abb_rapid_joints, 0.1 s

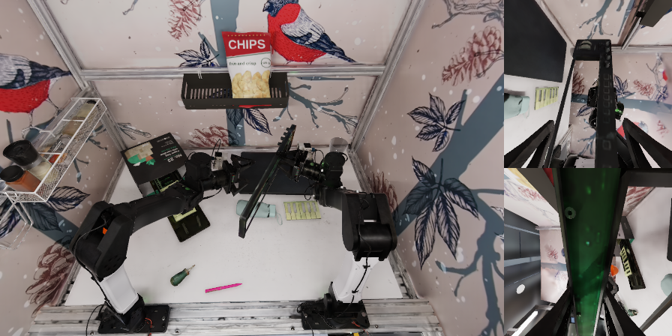R joints 0 105 56 60 -66 103, 435 -153 256, 41 91 5, -2 7 -100, 36. L joints -32 102 67 22 33 -83, 394 -48 235, 42 -88 -22, 9 -20 98, 89. Camera -131 -52 874, 65 -1 -76, -2 -100 0
T_ROB_R: MoveAbsJ [0.0,104.6,55.6,60.0,-66.1,103.3], vmax, fine, tool0;
T_ROB_R: g_MoveTo 36.5;
T_ROB_L: MoveAbsJ [-32.0,102.2,66.8,21.9,32.5,-82.6], vmax, fine, tool0;
T_ROB_L: g_MoveTo 88.6;

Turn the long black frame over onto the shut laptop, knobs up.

T_ROB_R: MoveAbsJ [0.7,109.7,57.9,67.9,-64.3,109.0], vmax, fine, tool0;
T_ROB_R: g_MoveTo 20.2;
T_ROB_L: MoveAbsJ [-32.4,99.3,66.1,23.3,32.2,-83.5], vmax, fine, tool0;
T_ROB_L: g_MoveTo 89.2;
